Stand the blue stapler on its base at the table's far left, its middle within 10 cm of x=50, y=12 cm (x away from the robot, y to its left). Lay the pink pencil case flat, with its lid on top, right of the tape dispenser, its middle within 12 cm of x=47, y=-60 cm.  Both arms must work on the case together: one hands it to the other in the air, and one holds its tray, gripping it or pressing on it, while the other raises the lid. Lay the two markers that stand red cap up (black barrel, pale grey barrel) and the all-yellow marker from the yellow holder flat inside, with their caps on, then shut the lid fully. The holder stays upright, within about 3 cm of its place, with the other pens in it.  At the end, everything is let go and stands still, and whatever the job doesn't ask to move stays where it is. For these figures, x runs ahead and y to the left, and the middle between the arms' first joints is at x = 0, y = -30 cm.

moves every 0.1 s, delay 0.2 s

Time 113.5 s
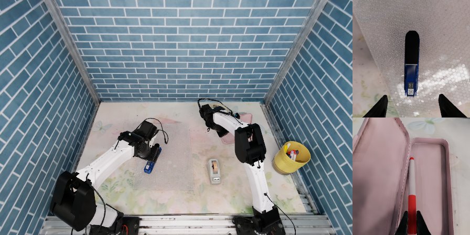C551 R576710401567570524529505405011 L468694353509595530595500470070

R500511492495500501500
R499508494496500502500
R499505496497500502500
R499503497
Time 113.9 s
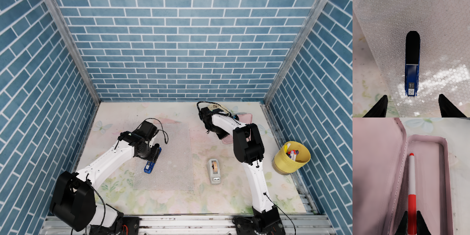C551 R577714400569569522530501405011 L468694353509595531595501470070

R499502497
R500501498
hold
hold
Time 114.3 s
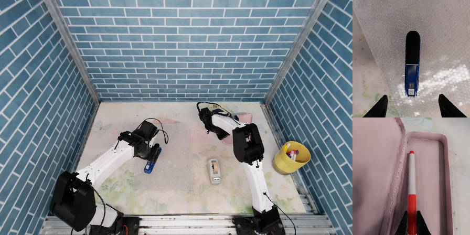C551 R576715399568570521530500405011 L468694353509595531595501470070

hold
hold
hold
R500499500500500500519 L501502502500501499495
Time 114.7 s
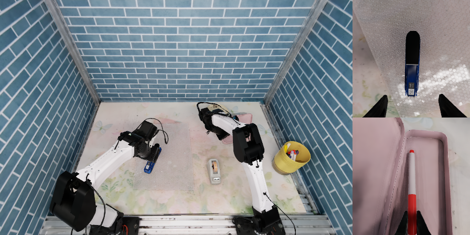C551 R576715399568570521530499405011 L468694353509595531595501470070

R500499500500500500519 L501505502500501499495
R502496502502500498512 L501507503500501499491
R503492504503500497500 L501509503499501499491
R501477503504500497500 L502509504499501500494
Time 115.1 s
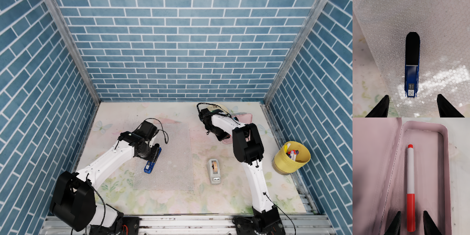C551 R575717397566573518529497404029 L468694353509594532595501470064

R498463501504500497500 L502510504
R498449498504499497500 L502513504
R496438498505499499500 L501515504
R506437492505496501500 L501516504498502500500
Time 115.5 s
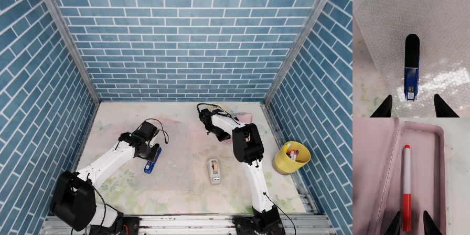C551 R576716396567573516529494405029 L469695354510594533595501470057

R516438488504493504500 L501515504498502500500
R527446483501491505500 L501515504498503500500
R530456485500489508500 L501514505498502500500
R532465488500489509500 L500515504
